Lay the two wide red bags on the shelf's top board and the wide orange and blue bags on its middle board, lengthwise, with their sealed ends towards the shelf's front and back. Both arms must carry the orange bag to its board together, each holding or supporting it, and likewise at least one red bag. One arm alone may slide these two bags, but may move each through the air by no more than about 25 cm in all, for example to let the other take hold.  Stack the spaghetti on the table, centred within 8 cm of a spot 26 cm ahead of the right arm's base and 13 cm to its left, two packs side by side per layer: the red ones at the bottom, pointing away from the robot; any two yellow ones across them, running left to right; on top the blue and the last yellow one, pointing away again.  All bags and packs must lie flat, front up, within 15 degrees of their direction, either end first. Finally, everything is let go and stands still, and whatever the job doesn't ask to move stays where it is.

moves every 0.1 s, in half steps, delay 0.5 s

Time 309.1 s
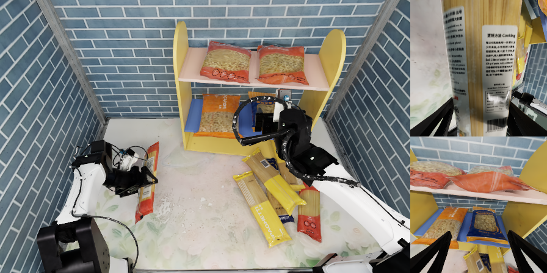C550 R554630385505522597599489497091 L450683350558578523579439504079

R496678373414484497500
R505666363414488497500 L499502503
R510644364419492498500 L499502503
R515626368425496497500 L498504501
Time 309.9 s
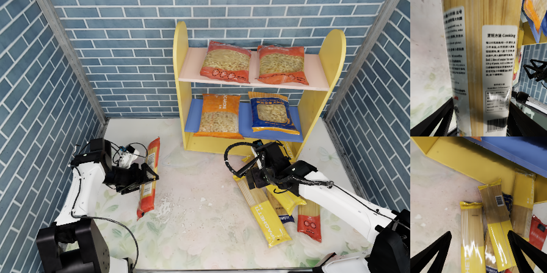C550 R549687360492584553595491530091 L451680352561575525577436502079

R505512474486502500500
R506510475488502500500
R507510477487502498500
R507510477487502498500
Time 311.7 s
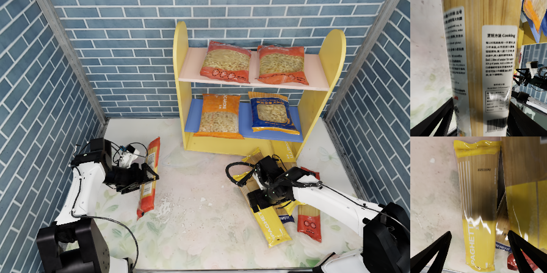C550 R552703343494597522595499532091 L451680352561575525577436501079

R492548529507498503500
R495534526507498503500
R500534519503498501500
R503524512
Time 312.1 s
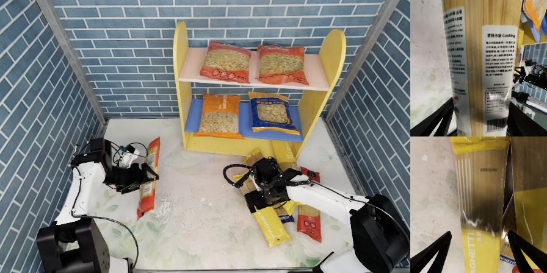C550 R550710345494597522595499533091 L451680352561575525577436501079

R507518507
R509514504499500498492
R511512503499500498492
R508510502499500498484
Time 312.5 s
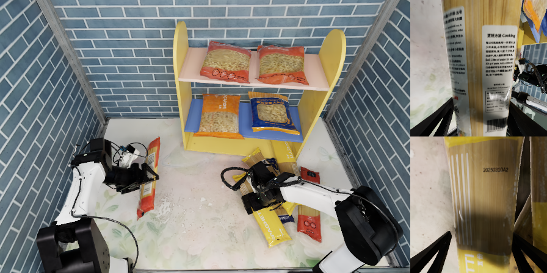C550 R548717347493597523594499533091 L451680352561575525577436501079

R504508500497498499484
R503506498497498499484
R506506499499498498484
R506504499499498498484
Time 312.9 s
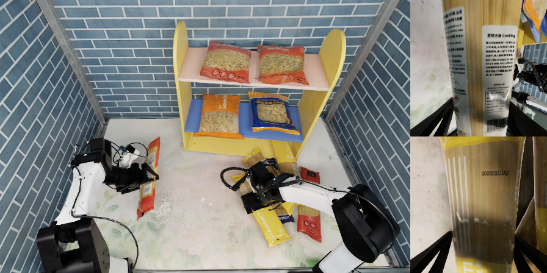C550 R548718348493597524594499533086 L451680352561575525577436501079

R506506499499498498492
R506506499499498498492
R506506499499498498492
R506506499
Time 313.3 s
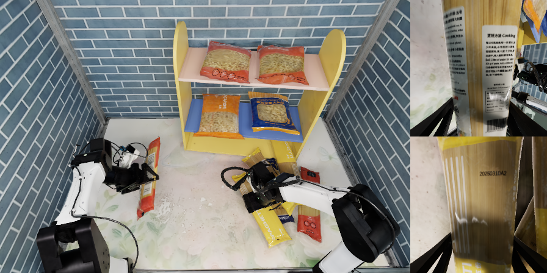C550 R548718348492597524595500533079 L451680352561575525577436501079

R506506499
R506506499
R506506499
R503496493495500496490
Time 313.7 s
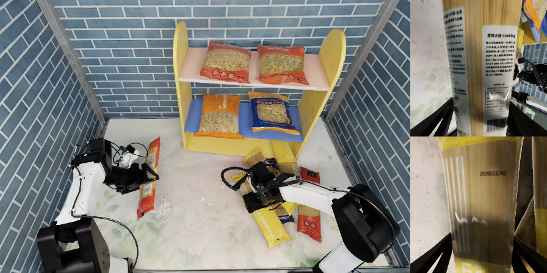C550 R548718348492597524594500533079 L451680352561575525577436502079

R501486490494500494490
R481464488494508494490
R462444488494518494490
R421434490497532495490
R387432497503546498490
R354436511511550503490
R339442517515554505490
R347456519516546507490
